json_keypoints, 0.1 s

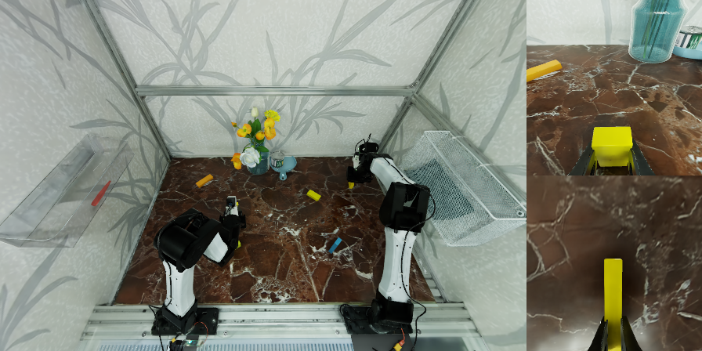R 556 -383 34, 35 -6 -93, -17 -99 0, 14. L 395 180 44, 96 3 -29, 3 -100 0, 29. Camera -49 58 796, 64 0 -77, 0 -100 0
{"right": {"points": [514.0, -375.3, 146.0, 559.3, -366.0, 33.9, 553.5, -399.3, 33.9]}, "left": {"points": [280.8, 176.8, 79.0, 396.2, 155.8, 43.6, 394.8, 204.4, 43.6]}}

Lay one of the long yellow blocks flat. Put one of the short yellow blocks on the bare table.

{"right": {"points": [517.0, -356.2, 144.5, 557.7, -363.8, 31.1, 553.0, -390.4, 34.4]}, "left": {"points": [279.6, 177.4, 106.4, 393.7, 158.7, 68.7, 393.3, 198.4, 68.7]}}
